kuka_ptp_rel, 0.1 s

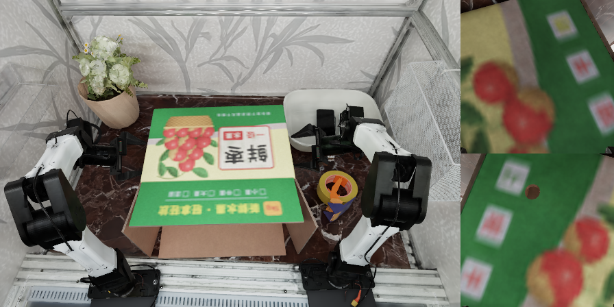R joints -10 99 68 -51 -59 77, 344 -220 154, 23 83 -51, -94 5 -33, 93. L joints 16 96 70 -59 54 -69, 338 262 158, 28 -75 -59, 93 6 37, 93. Camera -143 -19 878, 56 1 -83, -3 -100 -3

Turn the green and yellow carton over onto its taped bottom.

R: PTP_REL {A1 -1.11, A2 -3.43, A3 -4.76, A4 8.13, A5 -1.21, A6 -0.39}
R: GRIP(93.2)
L: PTP_REL {A1 2.86, A2 -3.38, A3 -6.29, A4 7.90, A5 3.90, A6 0.69}
L: GRIP(93.2)
